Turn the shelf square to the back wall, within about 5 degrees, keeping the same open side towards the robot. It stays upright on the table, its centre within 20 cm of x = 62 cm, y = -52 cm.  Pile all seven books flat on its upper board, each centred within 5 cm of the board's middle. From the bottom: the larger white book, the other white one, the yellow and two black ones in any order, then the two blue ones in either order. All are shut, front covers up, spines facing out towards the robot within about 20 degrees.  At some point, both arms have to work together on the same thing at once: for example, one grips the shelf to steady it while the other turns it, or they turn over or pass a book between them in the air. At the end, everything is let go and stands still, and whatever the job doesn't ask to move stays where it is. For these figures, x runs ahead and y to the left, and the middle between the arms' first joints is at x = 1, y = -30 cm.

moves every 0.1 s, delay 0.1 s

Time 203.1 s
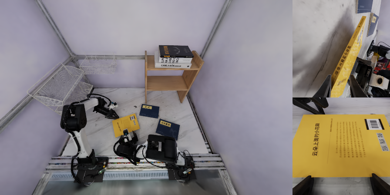C551 R460694312469542585593497535090 L438683341580557483554418479026

R504500505 L506484481496501498500
R504500505 L506484481496501499500
R504500505501503499500 L507485480496502499500
R505500505501503499500 L507487481497502499500
R505500505501503499500 L506488481497502499500
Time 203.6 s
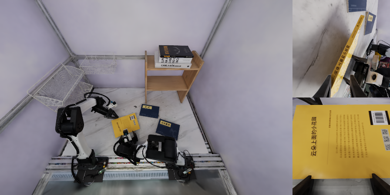C551 R460694312469542585593497536090 L439677338580559485554420474026

R505501505501503499500 L506489481497502499500
R505501505501503499500 L506490482497502499500
R505501505501503499500 L505493483496501499500
R505501505501503499500 L505495485496501499500
R505501505501503499500 L504499487495501499500
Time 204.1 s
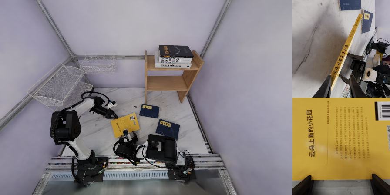C551 R460694312468542585593497536090 L440671335579560487554422468026

R505501505501503499500 L503502489494501499500
R505501505501503499500 L503504491494501499500
R505501505501503499500 L503504491493501499500
R505501505501503499500 L502504491493501499500
R506501505501503499500 L503504491493501499500
R505501505501503499500 L503504491493500499500
R506501505501503499500 L503504491493500499500
R505501505501503499500 L503504491493501499500
R505501505501503499500 L502504491494501499500
R505501505501503499500 L503504491494501499500
R505501505501503499500 L503504491493501499500
R505501505501503499500 L503504491493501499500
R505501505501503499500 L502504490493501499500
R505500505501503499500 L501504488493501500500
R505500505501503499500 L501503485494501500500
R506501505501503499500 L500502482494501500500
R506501505501503499500 L501501481495501501500
